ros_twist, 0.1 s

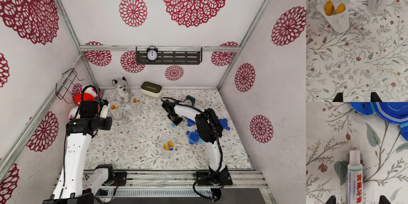R 377 -129 40, 20 -27 -94, -80 -60 0, 43. L 240 302 261, 56 -8 -82, -14 -99 0, 30. Camera -130 53 879, 64 0 -77, 0 -100 0

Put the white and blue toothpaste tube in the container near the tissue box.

right_twist: {linear: {x: -0.014, y: -0.012, z: -0.043}, angular: {x: -0.03, y: 0.03, z: -0.02}}
right_gripper: {position: 0.043}
left_twist: {linear: {x: 0.000, y: 0.000, z: 0.000}, angular: {x: 0.00, y: 0.00, z: 0.00}}
left_gripper: {position: 0.029}
